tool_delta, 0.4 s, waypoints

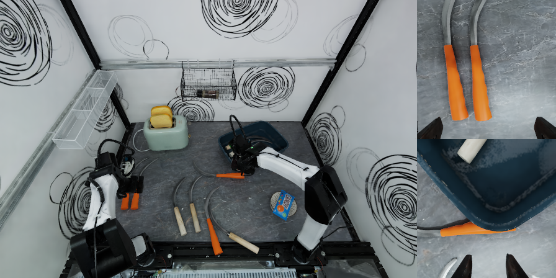R 149 768 471, -4 93 36, 96 13 -23, 34. L -337 756 366, 0 94 33, 100 -1 2, 88. Camera 883, 0 76 65, 100 0 0

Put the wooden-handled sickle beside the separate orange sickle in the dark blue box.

R404509452520496443499 L500500500500500500501
